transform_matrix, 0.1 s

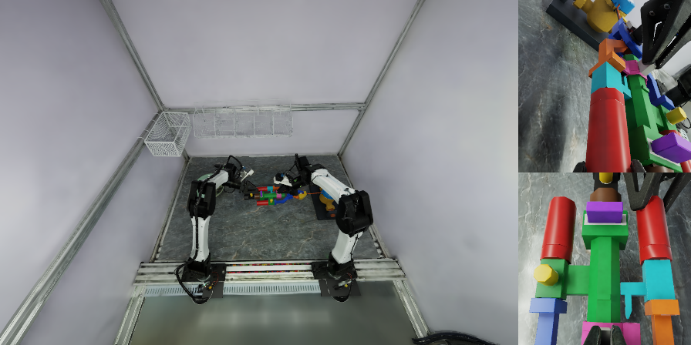R 348 -70 148, -3 74 -67, 100 1 -3, 8. L 387 58 112, -20 -95 -24, -74 -1 67, 24. Camera -108 38 889, 62 0 -78, -2 -100 -1
right matrix: 0.019 0.999 -0.026 0.348 0.673 0.006 0.740 -0.070 0.739 -0.032 -0.672 0.148; gripper: 0.008
left matrix: 0.637 -0.745 -0.199 0.387 -0.311 -0.012 -0.950 0.058 0.705 0.667 -0.239 0.112; gripper: 0.024

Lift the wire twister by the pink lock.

right matrix: 0.008 0.999 -0.037 0.347 0.659 0.023 0.752 -0.058 0.752 -0.031 -0.659 0.151; gripper: 0.000
left matrix: 0.644 -0.735 -0.209 0.383 -0.316 -0.008 -0.949 0.058 0.696 0.678 -0.238 0.111; gripper: 0.000
